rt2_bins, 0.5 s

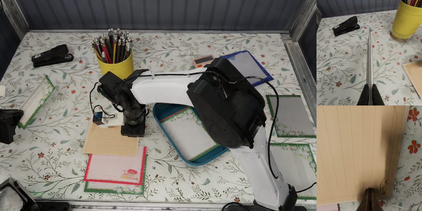R 260 56 14, 11 9 -99, 99 -1 11, 0. L 234 359 143, 83 -23 -50, -26 -97 1, 4. Camera -129 -41 704, 57 3 -82, 2 -100 -2

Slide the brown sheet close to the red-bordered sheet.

0 121 125 142 115 140 107 255 128 128 128 128 128 128 255
